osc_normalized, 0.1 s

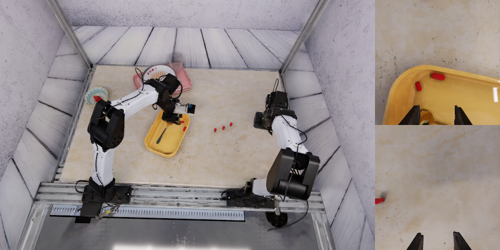R 315 -367 121, 41 -8 -91, -18 -98 0, 29. L 336 12 97, -6 -41 -91, -99 14 0, 34. Camera -165 -37 951, 48 1 -87, 3 -100 1

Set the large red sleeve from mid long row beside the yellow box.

[0.000, 0.000, 0.000, 0.000, 0.000, 0.000, 0.31, 0.011, 0.017, -0.002, 0.053, -0.011, 0.017, 0.20]
